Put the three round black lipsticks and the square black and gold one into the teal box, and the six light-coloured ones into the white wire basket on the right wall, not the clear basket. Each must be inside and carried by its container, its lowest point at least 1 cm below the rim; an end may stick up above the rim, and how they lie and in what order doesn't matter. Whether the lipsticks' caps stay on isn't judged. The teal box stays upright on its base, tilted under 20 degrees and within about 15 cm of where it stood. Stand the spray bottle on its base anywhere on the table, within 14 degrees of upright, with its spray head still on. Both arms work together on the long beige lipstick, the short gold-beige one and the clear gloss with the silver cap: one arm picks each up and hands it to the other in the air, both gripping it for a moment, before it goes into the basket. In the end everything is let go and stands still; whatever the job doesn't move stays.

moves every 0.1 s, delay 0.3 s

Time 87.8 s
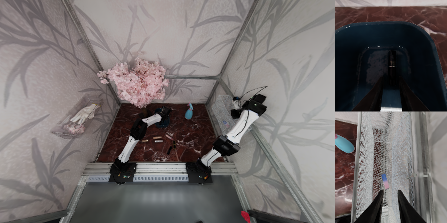C551 R631636358522580556596472501032 L495713411497577563600502503032

R463485498507489498500 L477508456484511511500
R463505506501489501500 L474513451482512512500
R462515511497488502500 L475507451484512510500
R465520512494490502500 L476503454485511508500
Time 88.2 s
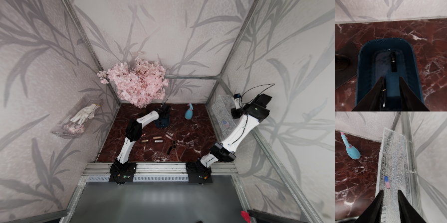C551 R620624354522570568594465505032 L491702404499580560600505496032

R469523512492492501500 L476501456487511507500
R472525508490494500500 L478503460488510507500
R473527506489496499500 L478507462488509507500
R474527502489497498500 L479509465488509507500
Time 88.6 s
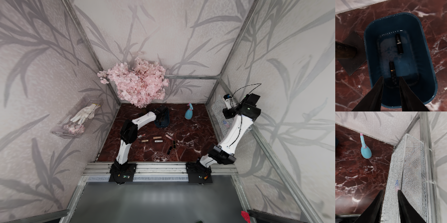C551 R607630358509575566593470522032 L485700392499586551598510484032

R473528500488497498500 L478510465488509507500
R473527498488497497500 L476510466488510507500
R473526496488497496500 L474509466488511506500
R473528493487497495500 L473509468488512506500
